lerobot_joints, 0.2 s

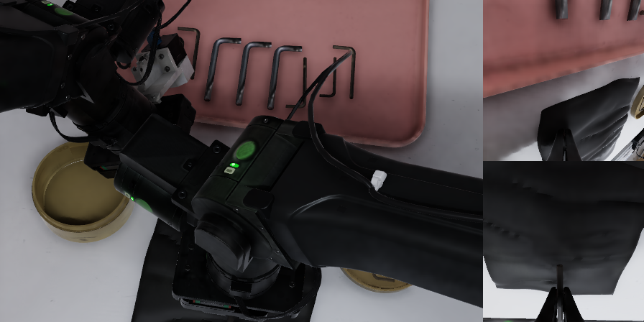R joints 57 108 76 -55 -1 65, 186 -11 45, -2 5 -100, -15 -99 -5, 4. L joints -27 118 78 -39 30 -20, 322 39 18, -10 -51 -86, -15 -84 52, 0. Camera 3 1 701, 44 -3 -90, -1 -100 3
{"right_j1.pos": 56.9, "right_j2.pos": 107.9, "right_j3.pos": 75.6, "right_j4.pos": -55.4, "right_j5.pos": -0.7, "right_j6.pos": 65.1, "right_grip.pos": 5, "left_j1.pos": -27.3, "left_j2.pos": 118.5, "left_j3.pos": 78.2, "left_j4.pos": -39.0, "left_j5.pos": 29.8, "left_j6.pos": -20.4, "left_grip.pos": 0}

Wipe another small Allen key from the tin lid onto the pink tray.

{"right_j1.pos": 47.6, "right_j2.pos": 105.3, "right_j3.pos": 77.9, "right_j4.pos": -59.6, "right_j5.pos": 1.3, "right_j6.pos": 56.1, "right_grip.pos": 0, "left_j1.pos": -27.3, "left_j2.pos": 118.7, "left_j3.pos": 78.4, "left_j4.pos": -40.0, "left_j5.pos": 28.6, "left_j6.pos": -20.2, "left_grip.pos": 0}
